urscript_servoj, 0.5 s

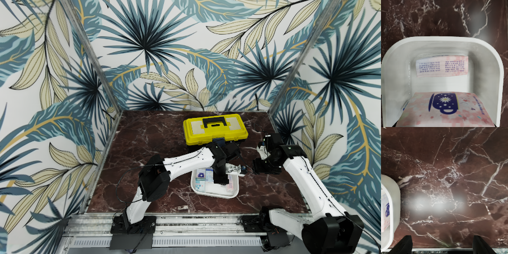R joints 3 65 58 -73 1 3, 204 -298 154, 15 -1 -99, -1 -100 0, 60. L joints -63 119 103 -59 10 34, 187 -118 117, -6 -31 -95, -99 13 1, 64. Camera -109 59 880, 63 -2 -78, -1 -100 2
servoj([0.0497, 1.1361, 1.0090, -1.2679, 0.0245, 0.0593]) # right
rq_move(85) # right
servoj([-1.0939, 2.0731, 1.7995, -1.0333, 0.1806, 0.5874]) # left
rq_move(73) # left

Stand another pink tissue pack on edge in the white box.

servoj([-1.0896, 2.1030, 1.7602, -0.9110, 0.1886, 0.6063]) # left
rq_move(112) # left
